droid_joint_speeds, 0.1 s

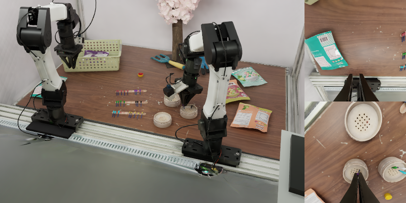R joints 31 87 53 -57 -8 -112, 195 -160 63, -9 12 -99, 61 79 4, 5. L joints 10 75 61 -74 1 11, 212 343 141, 4 0 -100, -1 -100 0, 15. Camera -916 -390 828, 79 26 -56, 31 -95 0

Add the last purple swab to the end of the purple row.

[-0.01, -0.04, 0.25, -0.25, 0.03, 0.02, 0.97, 0.00, 0.00, 0.00, 0.00, 0.00, 0.00, 0.83]
